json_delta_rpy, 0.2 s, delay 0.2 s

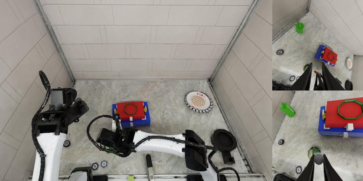R 210 169 142, 61 25 -75, 19 -97 -17, 20. L 264 313 314, 70 0 -72, 45 -78 44, 24. Camera -122 66 886, 65 -1 -76, -1 -100 1

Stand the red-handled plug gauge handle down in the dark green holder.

{"right": {"position": {"x": -8.0, "y": 9.8, "z": -4.9}, "rotation": {"roll": -1.4, "pitch": -1.5, "yaw": 0.6}, "grip": 0.14}}
